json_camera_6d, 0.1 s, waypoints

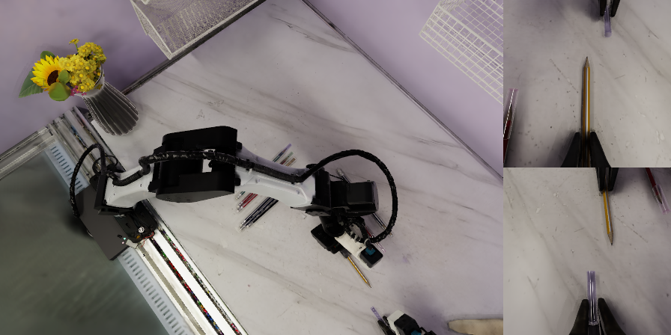R 288 338 693, -40 -36 84, 83 -53 17, 9. L 217 193 741, 38 76 52, -83 53 -18, 5. Camera 779, 0 -30 -96
{"right": {"position": [0.288, 0.338, 0.693], "rotation": [-0.383, -0.770, -0.511, 0.832, -0.527, 0.171], "gripper": 0.009}, "left": {"position": [0.217, 0.193, 0.741], "rotation": [0.418, 0.364, -0.832, -0.827, 0.533, -0.182], "gripper": 0.005}}

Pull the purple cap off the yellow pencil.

{"right": {"position": [0.287, 0.340, 0.693], "rotation": [-0.382, -0.774, -0.505, 0.830, -0.528, 0.180], "gripper": 0.000}, "left": {"position": [0.217, 0.193, 0.741], "rotation": [0.423, 0.357, -0.833, -0.823, 0.536, -0.188], "gripper": 0.000}}
